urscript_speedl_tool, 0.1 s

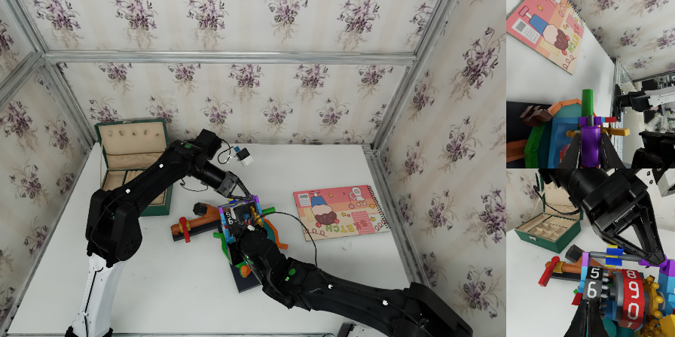R -40 692 383, -48 36 80, 87 7 49, 0. L -6 692 484, 84 46 -27, 22 -76 -61, 17. Camera 867, 1 76 65, 100 -2 0

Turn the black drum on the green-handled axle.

speedl(in_tool([0.000, 0.000, 0.000, 0.00, 0.00, 0.00]), a=5) # right
rq_move(255) # right
speedl(in_tool([0.000, 0.000, 0.000, 0.00, 0.00, 0.00]), a=5) # left
rq_move(255) # left
